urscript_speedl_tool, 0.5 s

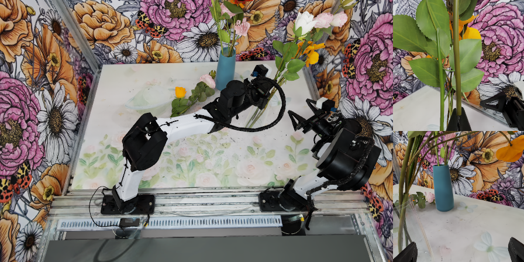R 384 702 483, -54 0 84, 84 1 54, 95. L 247 577 501, 84 -5 53, 53 -6 -84, 2. Camera 888, -2 88 48, 100 2 0

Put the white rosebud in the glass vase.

speedl(in_tool([0.000, 0.000, 0.000, 0.00, 0.00, 0.00]), a=5) # right
rq_move(1) # right
speedl(in_tool([-0.013, 0.000, 0.007, 0.00, -0.06, 0.01]), a=5) # left
rq_move(255) # left
